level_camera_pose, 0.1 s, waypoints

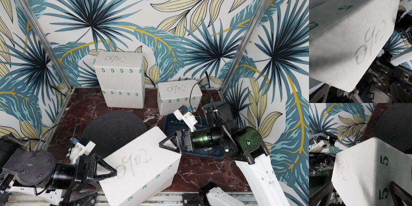R 55 496 229, -88 47 6, 45 79 41, 94. L -131 474 110, 79 60 5, 58 -78 21, 94. Camera 877, 1 78 63, 100 -2 0
R514624307412547506545579541094 L467618277579560505558422521094

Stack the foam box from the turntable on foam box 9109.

R511621301406534495528585545094 L474615283586548517544413524094
